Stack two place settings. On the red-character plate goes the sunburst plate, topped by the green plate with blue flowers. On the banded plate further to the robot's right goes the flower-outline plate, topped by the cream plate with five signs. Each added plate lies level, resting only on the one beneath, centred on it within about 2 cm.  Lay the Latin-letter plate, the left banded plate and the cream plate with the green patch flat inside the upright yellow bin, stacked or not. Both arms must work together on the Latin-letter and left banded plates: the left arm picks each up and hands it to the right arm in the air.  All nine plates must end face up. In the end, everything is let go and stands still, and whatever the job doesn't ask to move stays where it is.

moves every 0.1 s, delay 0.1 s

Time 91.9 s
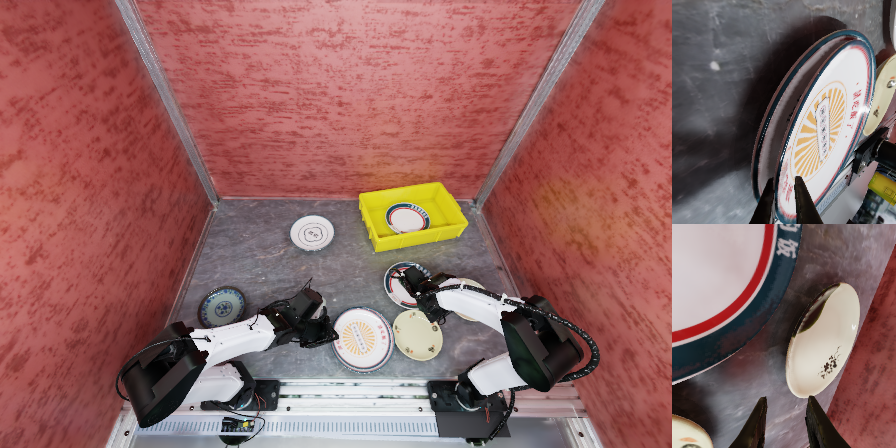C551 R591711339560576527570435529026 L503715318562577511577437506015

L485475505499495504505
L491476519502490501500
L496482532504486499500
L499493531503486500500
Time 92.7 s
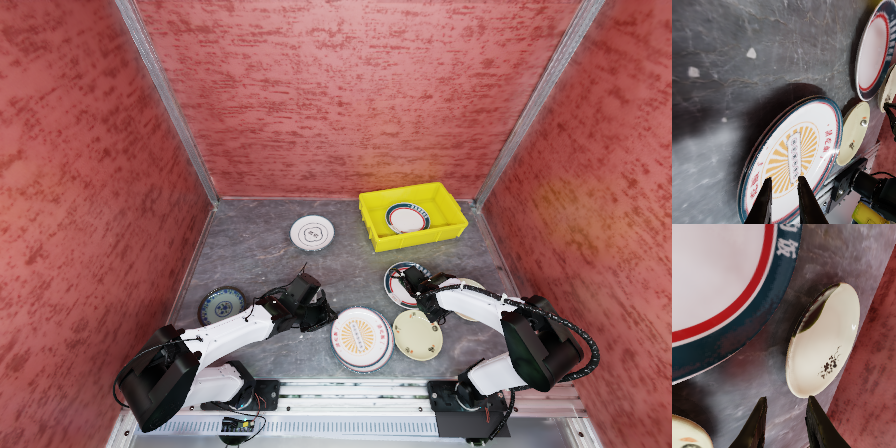C551 R591711339560576527570435529026 L502707331559576527575436517019

L493498543502478499500
L493499536501481499500
L491498539502480498505
L489498542502478497505
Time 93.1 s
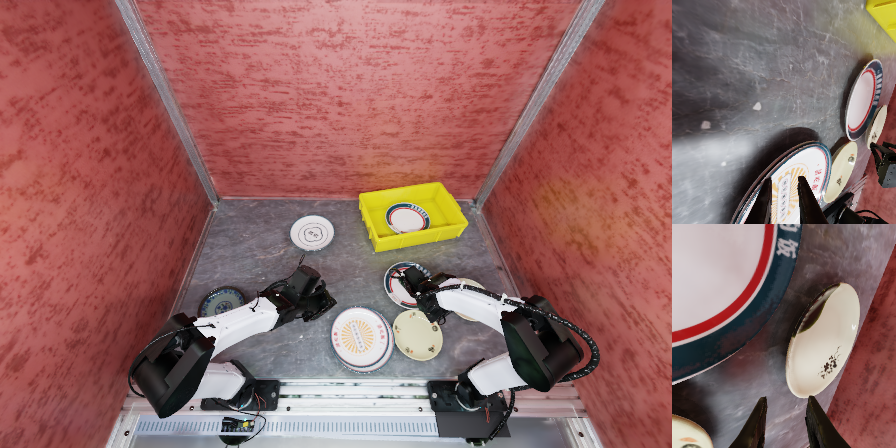C551 R591711339560576527570435529026 L500707342555575538570434528020

L490498535501482498500
L488498538502480498500
L487497541503479497500
L488498534502481498500
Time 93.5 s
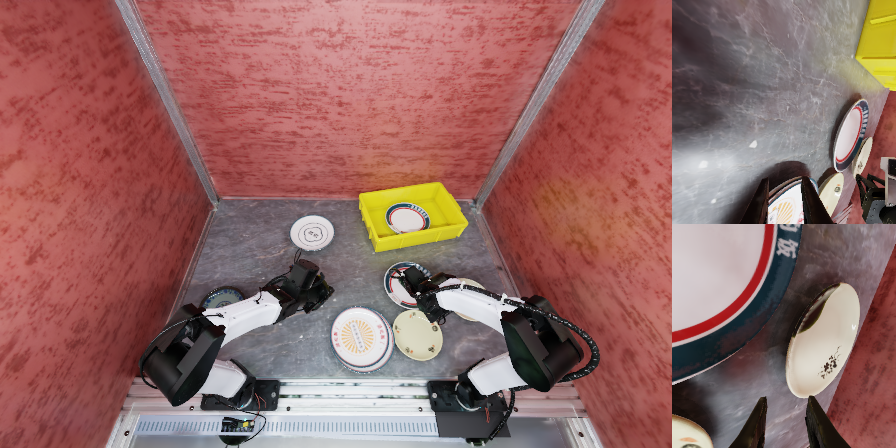C551 R591711339560576527570435529026 L498707352549572548563432538023

L485499537502480497500
L483497540503478496500
L484498534502481496500
L482498536503480496500
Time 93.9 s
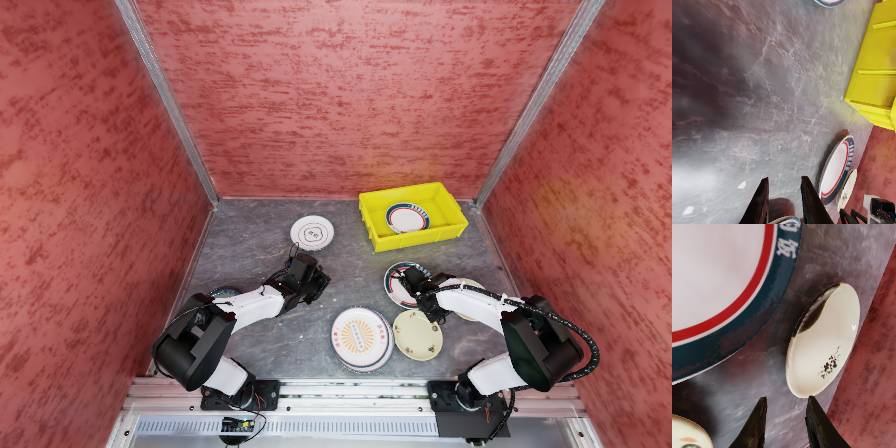C551 R591711339560576527570435529026 L494708362542570557554430546023

L480497539504479495500
L483497533503482496500
L479497535503480495505
L477496537504478494505
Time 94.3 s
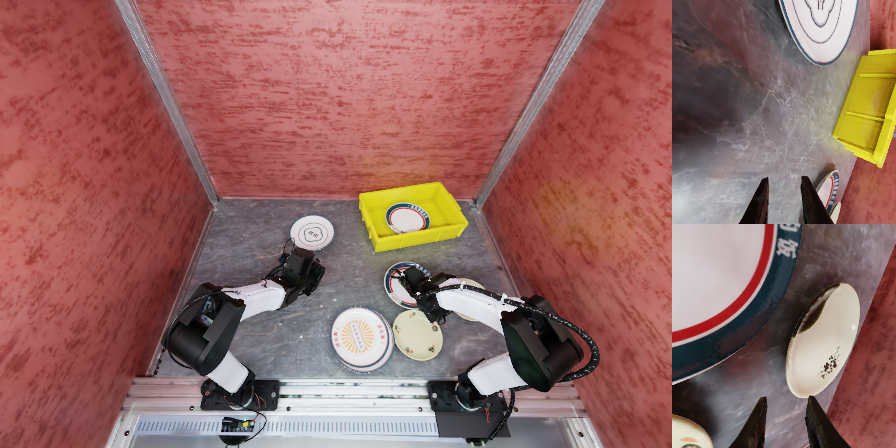C551 R591711339560576527570435529026 L489708371535567566543426552024

L480497531503482495500
L477498531504481495500
L478498529504482495500
L478498529504482495500
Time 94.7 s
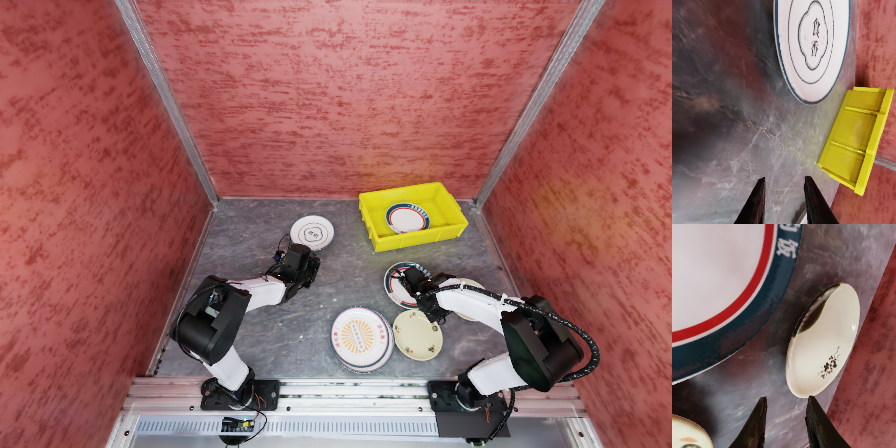C551 R591711339560576527570435529026 L484709379527563573531423556028

L478499526503483496500
L480498522503485496500
L482498519503487497500
L483499516502488497500
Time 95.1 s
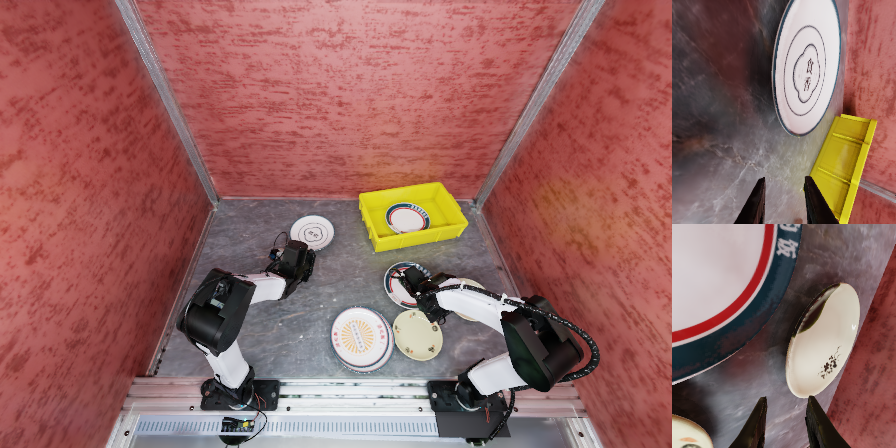C551 R591711339560576527570435529026 L479709386520560577521420557028

L485500513502489497500
L487500511501491498500
L488500511501492498500
L487499511501492498500
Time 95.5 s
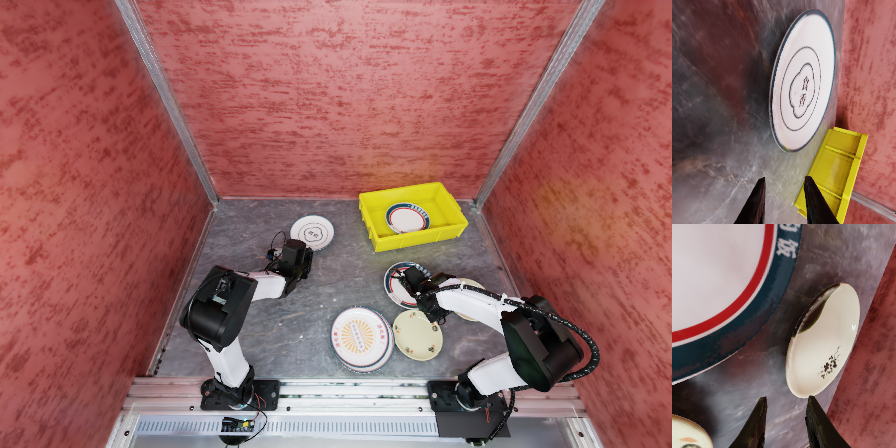C551 R591711339560576527570435529026 L477709388516558580516419556028

L486499511501491498500
L487500509501492499500
L490500507501493499500
L492500506500494500500
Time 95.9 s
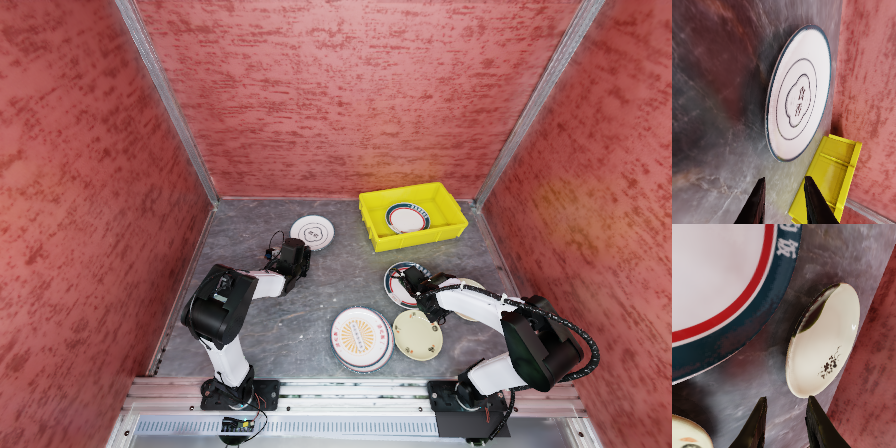C551 R591711339560576527570435529026 L475709390514557581512418556028

L492501505500495500500
L493501504500495500500
L493502503499496500500
L494502503499497500500
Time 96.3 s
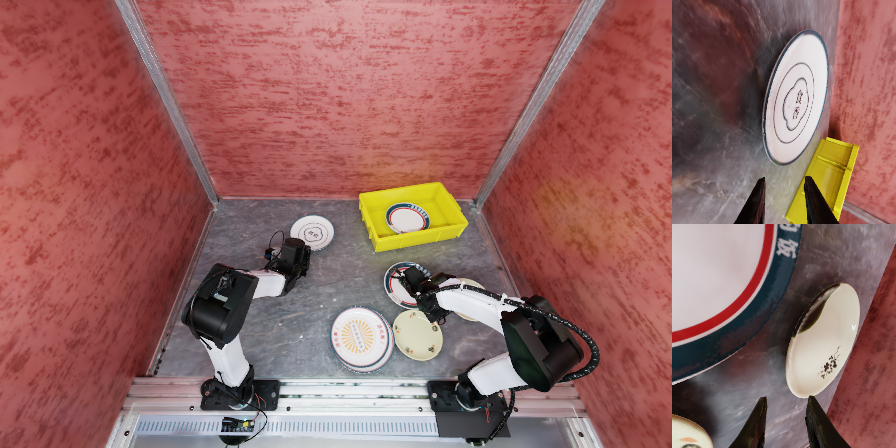C551 R591711339560576527570435529026 L474709391512556582511417555028

L496500502
L497502500
L499503498
L499503498
